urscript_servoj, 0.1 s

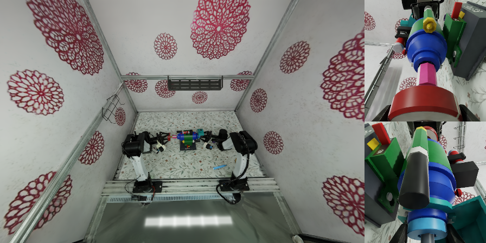R joints 8 116 37 69 -65 -87, 356 -99 104, 28 96 -6, 20 1 98, 39. L joints 7 115 34 71 79 95, 346 176 108, 28 -96 -2, -9 0 -100, 70. Camera -137 65 878, 65 -1 -76, -2 -100 0
servoj([0.1321, 2.0296, 0.6477, 1.2004, -1.1429, -1.5114]) # right
rq_move(148) # right
servoj([0.1138, 2.0144, 0.5942, 1.2424, 1.3849, 1.6495]) # left
rq_move(64) # left

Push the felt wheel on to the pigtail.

servoj([0.1322, 2.0296, 0.6482, 1.2011, -1.1409, -1.5114]) # right
rq_move(255) # right
servoj([0.0952, 2.0499, 0.6005, 1.2776, 1.3773, 1.6429]) # left
rq_move(177) # left
